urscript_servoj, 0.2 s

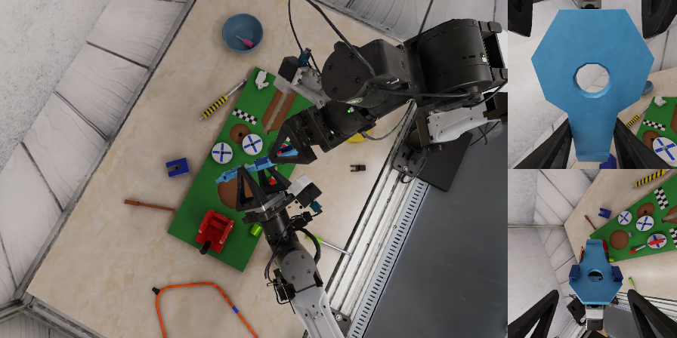R joints 35 94 117 -72 -12 70, 307 -47 356, 41 54 -74, -36 -65 -67, 93. L joints -41 93 39 64 -1 43, 354 5 273, 76 -63 19, -37 -65 -67, 50. Camera 318 72 845, 6 -12 -99, -89 -46 0
servoj([0.6156, 1.6491, 2.0377, -1.2510, -0.2126, 1.2244]) # right
rq_move(0) # right
servoj([-0.7141, 1.6156, 0.6856, 1.1164, -0.0238, 0.7452]) # left
rq_move(118) # left

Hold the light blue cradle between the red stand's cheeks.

servoj([0.6233, 1.6493, 1.9689, -1.1782, -0.2075, 1.2407]) # right
rq_move(235) # left
